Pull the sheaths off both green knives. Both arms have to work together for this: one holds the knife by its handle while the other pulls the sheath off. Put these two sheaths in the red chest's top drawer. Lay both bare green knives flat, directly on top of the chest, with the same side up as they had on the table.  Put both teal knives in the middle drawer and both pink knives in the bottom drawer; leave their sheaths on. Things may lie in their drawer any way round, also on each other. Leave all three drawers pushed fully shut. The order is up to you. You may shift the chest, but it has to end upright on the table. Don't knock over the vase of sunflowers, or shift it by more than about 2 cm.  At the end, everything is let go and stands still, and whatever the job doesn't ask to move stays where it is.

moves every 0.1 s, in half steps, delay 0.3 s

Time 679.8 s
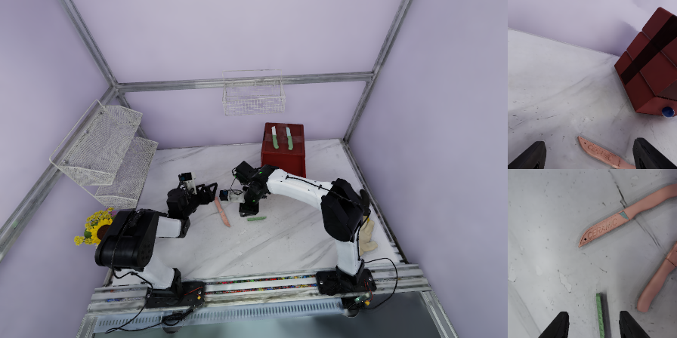C551 R481691346464593496501504600041 L445685379541528587585454475071

R477514511508492498500 L422536490492472540500
R479504513508494500500 L407538483490468544508
R483500511508496500500 L405538481490468546508
R488498507508496498500 L425534482490474536500
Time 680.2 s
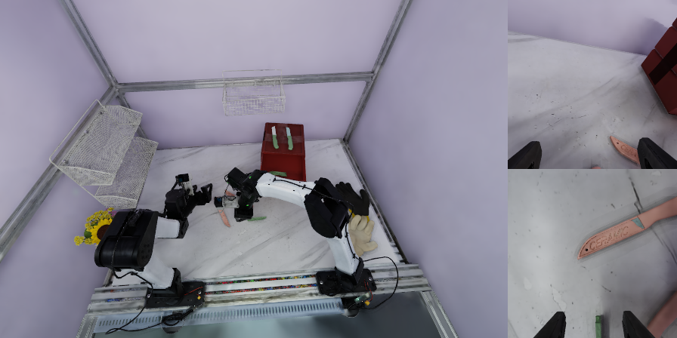C551 R476699346468595494496505600045 L436689379527532591593468484076

R490494508508498498500 L435532483488478531500
R490494508508498500500 L443530483489480527500
R492494510506498500500 L443528485489480525500
R494496508 L449526486489482521500
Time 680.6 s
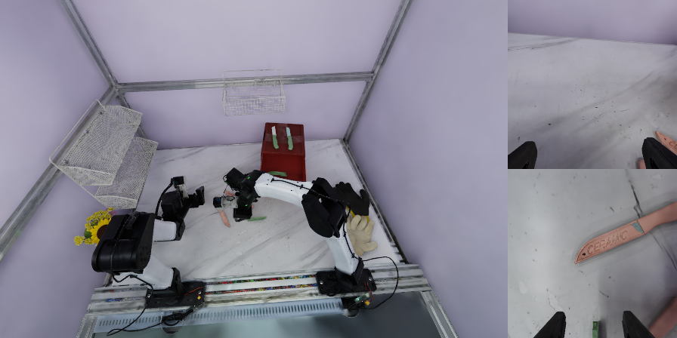C551 R475700347468595494495504600045 L425692378509537592599485497084

R496498506 L461524486489486516500
L465524486489488514506
L467522486489488512506
L467522486489488512500
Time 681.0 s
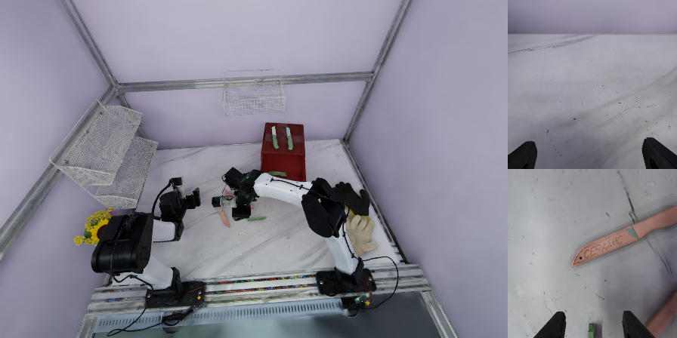C551 R474699348467594496494502600045 L419693377498539592600496503084

L467522486489488512500
L467520486489488512500
L471518489491490512500
L477516489492492508500
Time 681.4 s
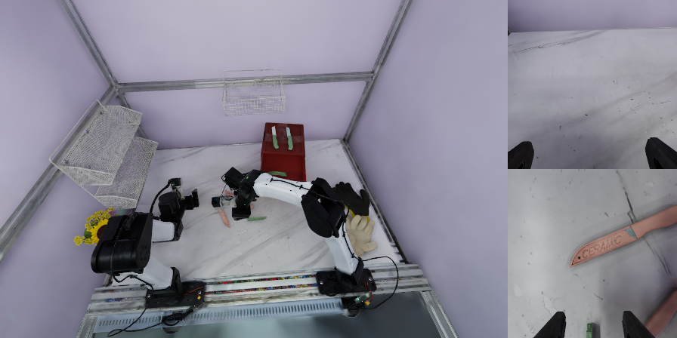C551 R474699348468595497494501600045 L416694377494541591600500506089

L480514491494492506500
L484514491494492504500
L484512491496494504500
L486512491496494502500
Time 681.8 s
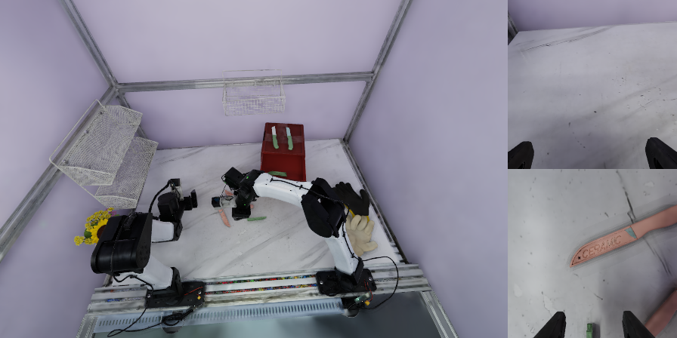C551 R474699348468595497494501600045 L414695376490543590600505508089

L488512491496496502500
L492510494
L496508496
L500508498
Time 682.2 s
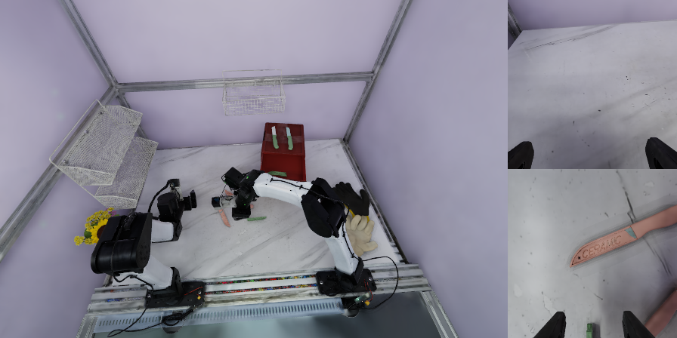C551 R474699348468595497494501600045 L413695376488543590599506510089

L500506498
L500506498
L502504500
L502504500
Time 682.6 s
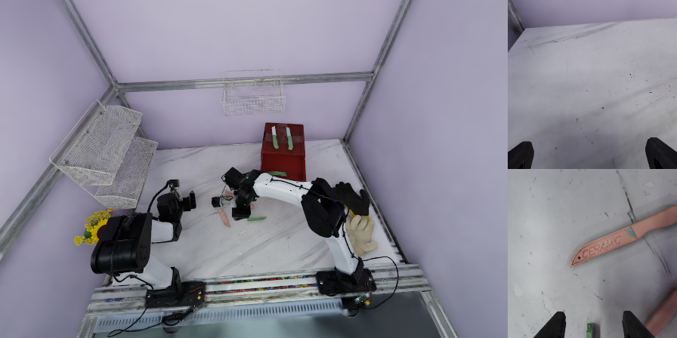C551 R474699348468595497494501600045 L412696375487544589599507511089

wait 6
R506500508508502502500
R509498518516506507500
R535504520524510507495
R555494525532514510495
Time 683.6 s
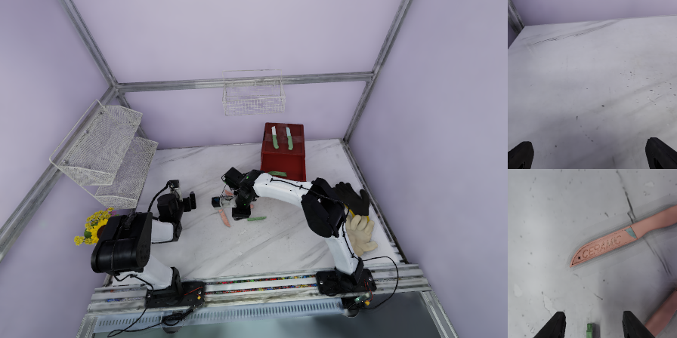C551 R474700348468595497494501600045 L412697375487544589599507511089

R563482525533516514495
R551476528533516516500
R528474535527514515500
R518488533521512513500
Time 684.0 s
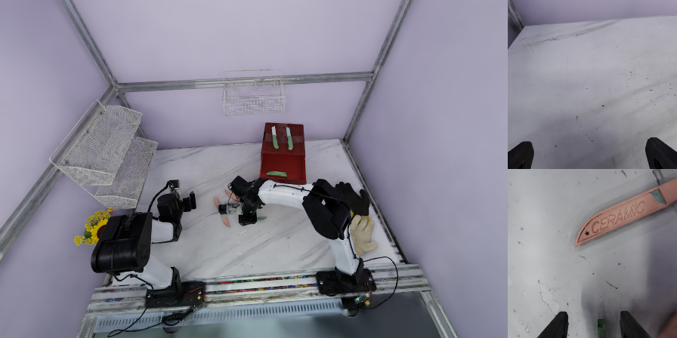C551 R482708345471596500495498600040 L412697375487544589599507511089

R513496529516510511500
R517498521514508509500
R511494523512508509500
R505490524512508509500
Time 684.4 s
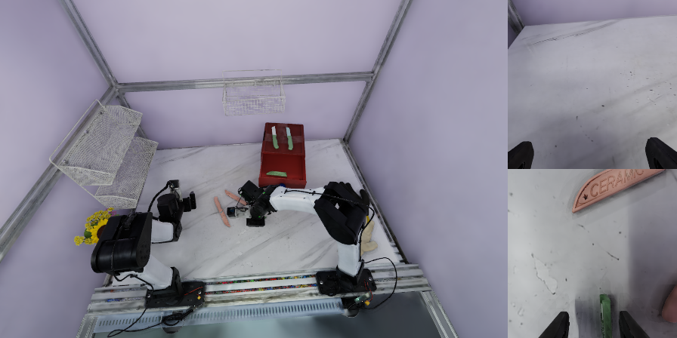C551 R489710344469595509498490599039 L412697375487544589599507511089

R501486526512506509500
R505492522510506506500
R509498518508506504500
R511502517508506504500
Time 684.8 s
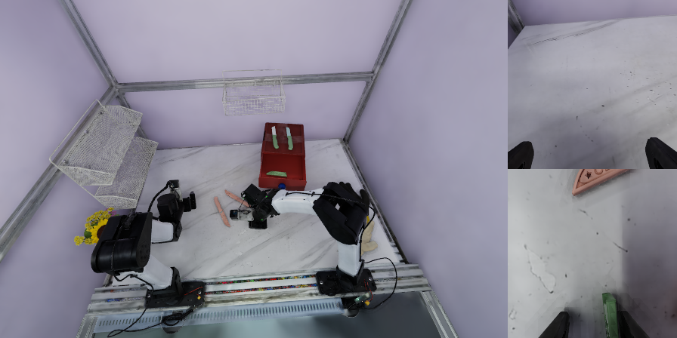C551 R490713344469594510499489599039 L412697375487544589599507511089

R511506517506506502500
R513512515506506500500
R513512515504506500500
R515512513504506498500
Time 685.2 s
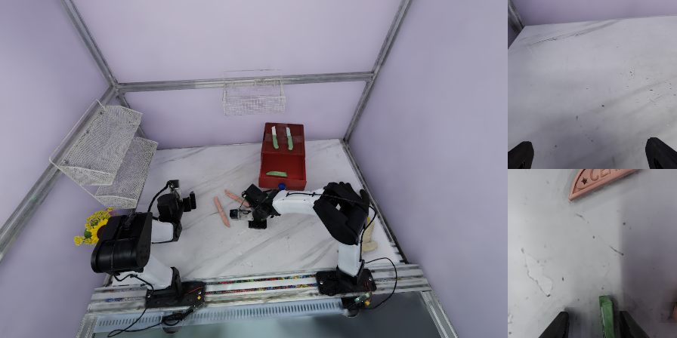C551 R490713345466594511499488599039 L412697375487544589599507511089

R515512513504506498500
R517512511504506496500
R517512511502506496500
R519512511502506496500
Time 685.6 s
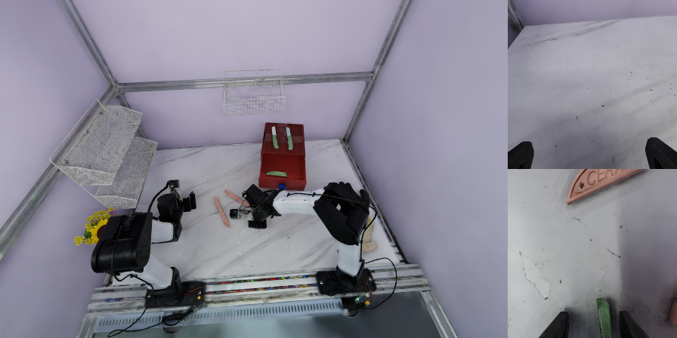C551 R489713345465593512499487599039 L412697375487544589599507511089

R518512509502506496500
R518512509502506496500
R518512509502506496500
R518512509502506496500
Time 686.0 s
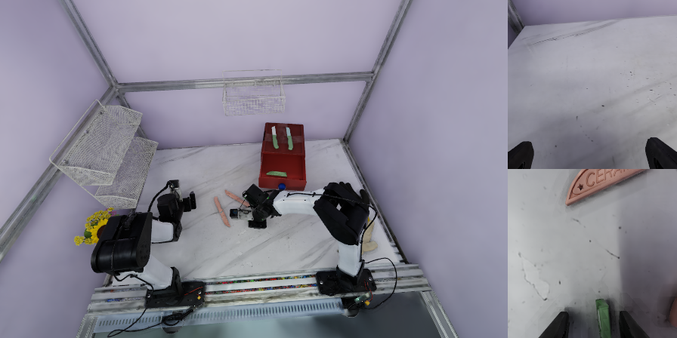C551 R489713345464593512499487599039 L412697375487544589599507511089

R516506511502506494495
R514498511502506494495
R514498511502506494493
R514500511502506496495
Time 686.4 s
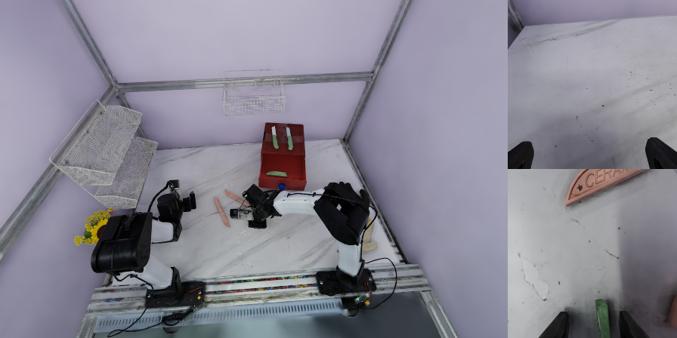C551 R489713345464592512500487599039 L412697375487544589599507511089

R512498511502506496500
R512498511502506496500
R512498511502506496500
R512498511502506496500
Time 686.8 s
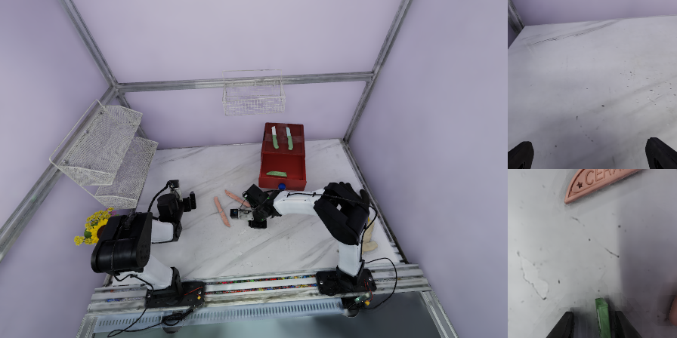C551 R489713345464593513500487599031 L412697375487544589599507511089

R512498511502504496470
R512498511502504496470
R506496506500502498487
R498496500500500500495
R498496500500500500495
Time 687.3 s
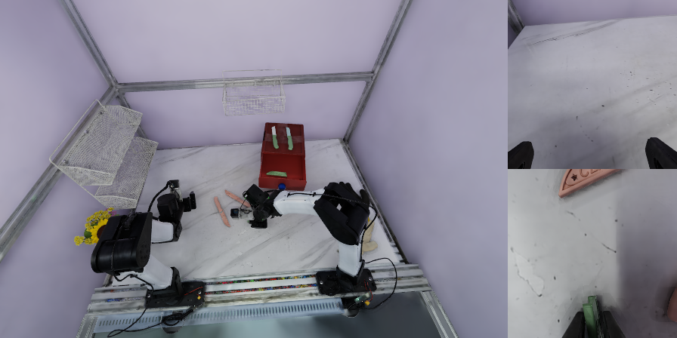C551 R490713346466593514501486599013 L412697375487544589599507511089

R498496500500500502495
R502486494498500500495
R509476488494500496495
R509440488496502498495
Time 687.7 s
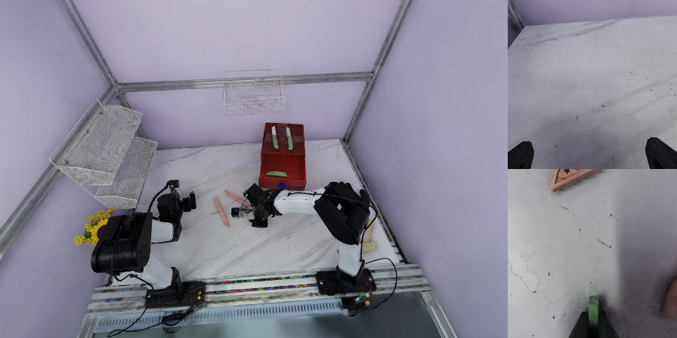C551 R491713347467593514502485599006 L412697375487544589599507511089

R505408488498502504495
R494368490503506514495
R486340491507508524495
R489334485509512528495
R493338478509514530495
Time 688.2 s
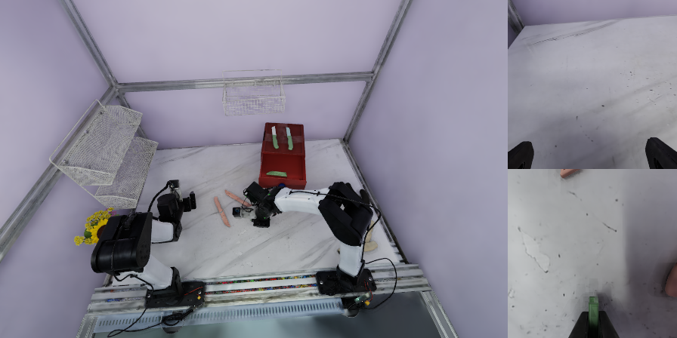C551 R494710345473595511502489599006 L412697375487544589599507511089

R501348476505516528495
R505352478503518528495
R510356494499522526495
R518362509497524526495
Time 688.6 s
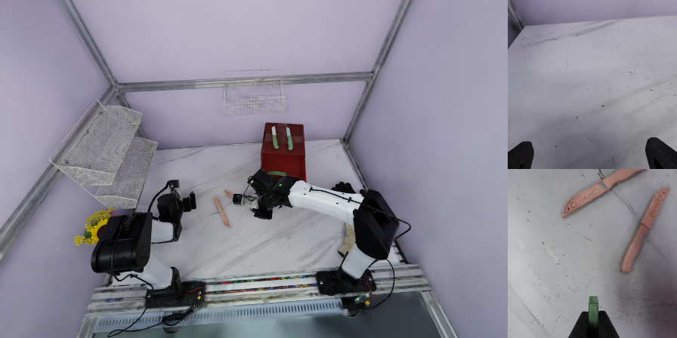C551 R494684345462590519512484598006 L412697375487544589599507511089

R526368533493530524495
R536374548489534523495
R537380564487536521495
R534392574487534521495
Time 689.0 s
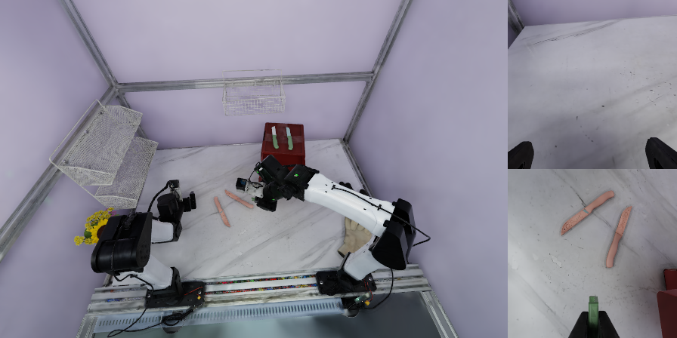C551 R497663346456586526525485596006 L412697375487544589599507511089

R526438575483528513495
R523476571482522507495
R513496561482516503495
R507512558482512501495
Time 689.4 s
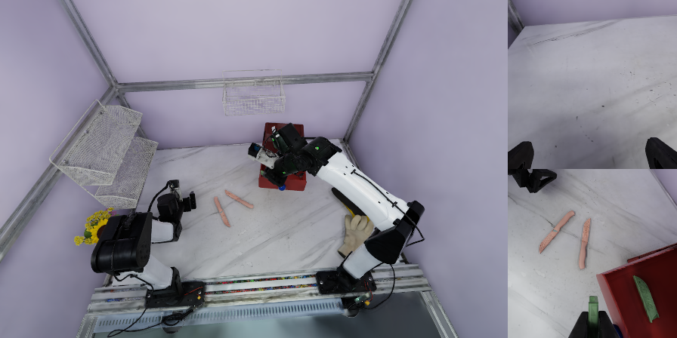C551 R504643360454582535548489587006 L412697375487544589599507511089

R505520558486510501495
R503524554488506501495
R500522546490504502495
R491508530494500506495
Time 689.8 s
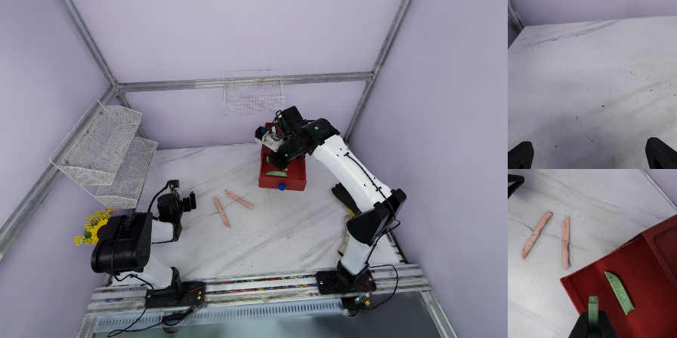C551 R510643373461585534559495581006 L412697375487544589599507511089

R487504521496498506495
R487504519498498506495
R487504525498498506495
R489508525498498506495
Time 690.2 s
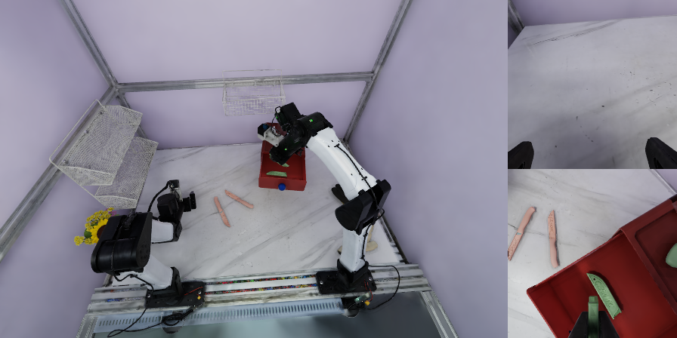C551 R512647380466589531563497578006 L412697375487544589599507511089

R489508523498498506495
R487506519500498506495
R485502519500496506495
R485502519500496506495
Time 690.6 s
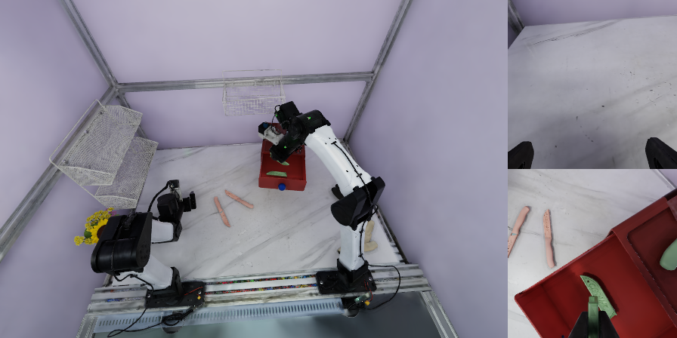C551 R513649383468590529564498576006 L412697375487544589599507511089

R485502519500496506495
R485502513500496508495
R484498509502496508495
R482496505504496508495
